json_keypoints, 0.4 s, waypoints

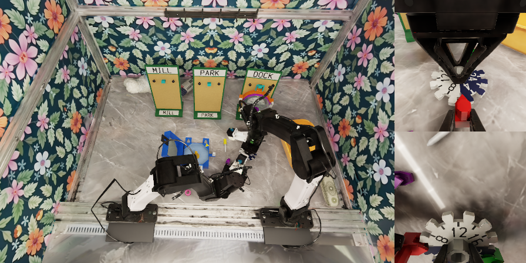R 274 -175 51, -7 3 -100, 88 -47 -7, 21. L 217 -144 48, 80 -52 -30, -54 -84 1, 15. Camera -187 37 990, 51 2 -86, 3 -100 0
{"right": {"points": [282.3, -178.4, 170.7, 256.4, -165.1, 52.6, 292.2, -184.4, 49.6]}, "left": {"points": [121.4, -82.2, 84.4, 208.0, -159.2, 48.7, 227.0, -129.6, 48.3]}}

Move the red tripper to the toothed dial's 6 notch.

{"right": {"points": [289.7, -177.9, 173.2, 276.0, -171.8, 53.2, 302.5, -186.3, 53.2]}, "left": {"points": [105.0, -71.8, 85.8, 192.5, -145.8, 46.6, 209.8, -118.6, 47.1]}}
